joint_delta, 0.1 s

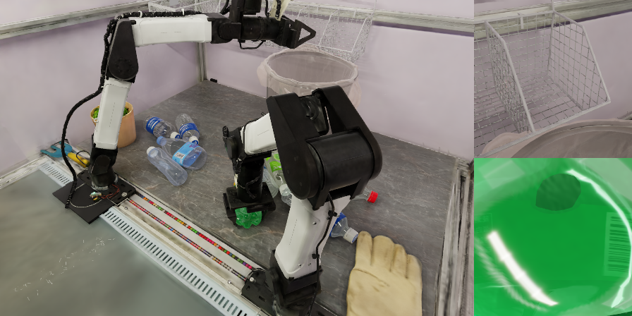R joints 55 87 45 -48 0 7, 130 -116 14, 0 1 -100, 74 -67 0, 71. L joints -32 114 112 -3 -1 0, 530 -19 370, 85 -52 -11, -52 -85 0, 91. Camera -255 -355 577, 63 45 -63, 58 -82 0

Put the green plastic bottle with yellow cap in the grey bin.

R502500503491503498459 L501492491496502498501
